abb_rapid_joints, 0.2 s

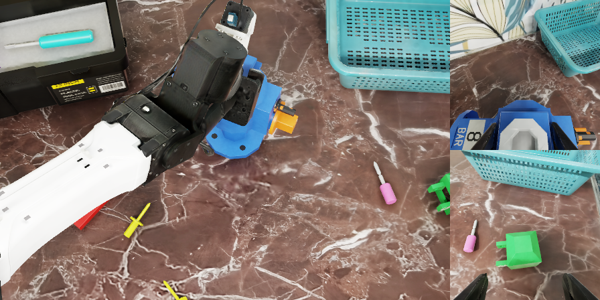R joints -39 49 21 -17 -36 -33, 248 -374 111, 80 11 -59, 15 -99 3, 75. L joints -41 105 82 -13 -14 -9, 425 -12 193, 73 -34 -59, -42 -91 0, 52. Camera 7 -2 857, 41 1 -91, 0 -100 -1
T_ROB_R: MoveAbsJ [-38.7,48.8,20.7,-17.1,-36.1,-32.9], vmax, fine, tool0;
T_ROB_R: g_MoveTo 75.1;
T_ROB_L: MoveAbsJ [-41.3,105.2,81.7,-13.5,-13.7,-9.5], vmax, fine, tool0;
T_ROB_L: g_MoveTo 51.9;

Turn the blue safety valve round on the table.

T_ROB_R: g_MoveTo 75.8;
T_ROB_L: MoveAbsJ [-39.3,102.7,81.9,-13.1,-3.6,-1.5], vmax, fine, tool0;
T_ROB_L: g_MoveTo 11.5;
